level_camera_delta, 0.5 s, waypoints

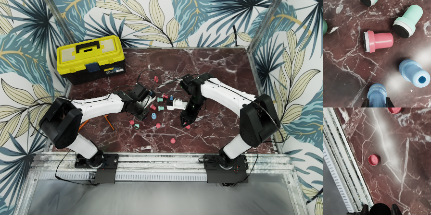R 89 765 313, -30 88 -36, 37 46 81, 24. L -112 835 400, 21 95 23, 73 1 -68, 16. Camera 879, -2 89 46, 100 2 0

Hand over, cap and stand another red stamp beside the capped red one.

R508469516464536499476 L502486498503500497515
